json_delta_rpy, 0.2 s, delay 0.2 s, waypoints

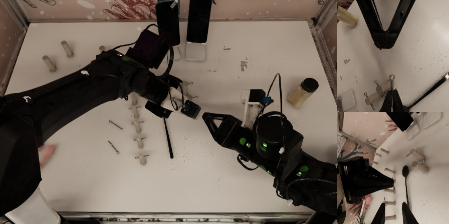R 262 -68 156, 69 63 -36, 13 -59 -79, 25. L 308 -5 130, 0 -64 -77, -76 49 -42, 3. Camera 9 30 700, 44 1 -90, 1 -100 -1

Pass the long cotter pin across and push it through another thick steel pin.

{"right": {"position": {"x": 17.9, "y": 26.1, "z": 6.0}, "rotation": {"roll": 1.9, "pitch": -2.3, "yaw": 0.9}}, "left": {"position": {"x": -6.0, "y": -8.0, "z": 28.0}, "rotation": {"roll": -3.4, "pitch": -3.8, "yaw": -2.9}, "grip": 0.00}}
